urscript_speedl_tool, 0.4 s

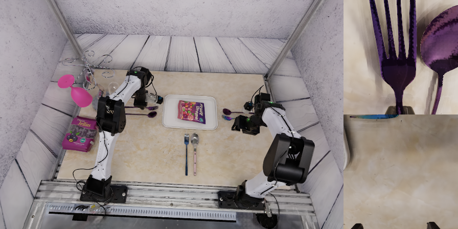R 331 837 411, -22 96 14, 96 25 -16, 55. L -164 896 583, -3 100 -2, -3 -2 -100, 5. Camera 927, 0 86 51, 100 0 0

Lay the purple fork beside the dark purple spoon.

speedl(in_tool([0.000, 0.000, 0.000, 0.00, 0.00, 0.00]), a=5) # right
rq_move(107) # right
speedl(in_tool([-0.001, 0.000, 0.027, -0.01, 0.00, 0.02]), a=5) # left
rq_move(255) # left
